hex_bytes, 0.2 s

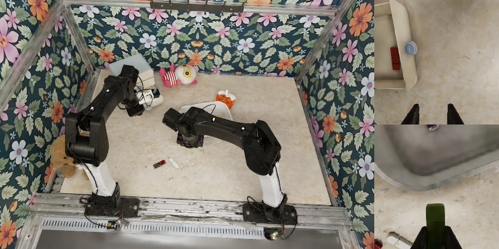R 39 862 457, 10 97 23, 99 -6 -16, 17. L -194 816 591, 11 96 26, 41 19 -89, 32. Camera 944, 2 84 54, 100 -2 0

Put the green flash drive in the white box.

9538727BB81C7F676BF867EA9717FB7C07FC7EC9EE
